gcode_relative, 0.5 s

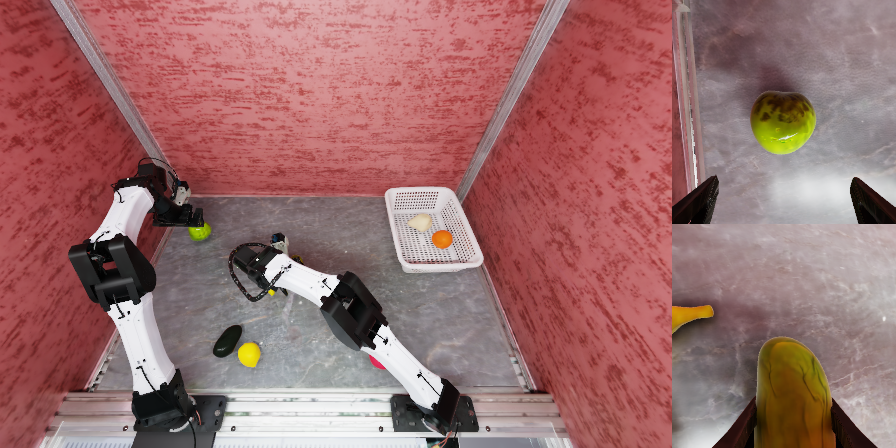R 376 63 53, 58 -27 -77, 5 -93 36, 42. L 509 431 117, 32 1 -95, -1 -100 -1, 90. Camera -51 -62 800, 63 0 -77, 0 -100 1

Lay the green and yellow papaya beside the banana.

T1 G91 G1 X-0.8 Y-0.5 Z-23.7 A-0.3 B0.2 C0.5 S37.8
T2 G91 G1 X-0.1 Y0.0 Z-0.3 A0.0 B0.0 C0.0 S90.8
